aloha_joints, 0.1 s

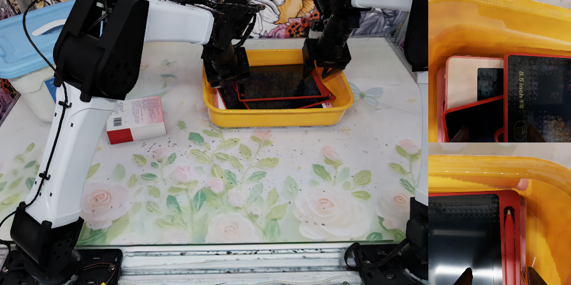R joints 7 128 106 -54 -3 8, 479 -227 55, 23 8 -97, 2 -100 -8, 49. L joints -35 132 105 -33 -5 -41, 464 -11 50, 46 -22 -86, 5 -96 27, 52. Camera -196 42 547, 67 0 -75, -1 -100 -1
[-0.611, 2.301, 1.829, -0.572, -0.085, -0.721, 0.56, 0.128, 2.233, 1.850, -0.951, -0.048, 0.136, 0.53]

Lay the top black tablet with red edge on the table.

[-0.610, 2.311, 1.834, -0.576, -0.084, -0.719, 0.54, 0.130, 2.249, 1.857, -0.955, -0.043, 0.145, 0.54]
